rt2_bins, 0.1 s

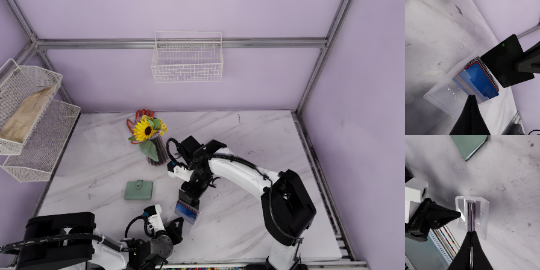R 232 -26 122, -11 32 -94, 81 -52 -27, 0. L 172 12 47, 77 -46 -43, 3 -66 75, 0. Camera -115 -65 882, 63 -1 -78, -2 -100 0

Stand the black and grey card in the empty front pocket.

0 128 128 128 128 128 128 255 128 128 128 128 128 128 255
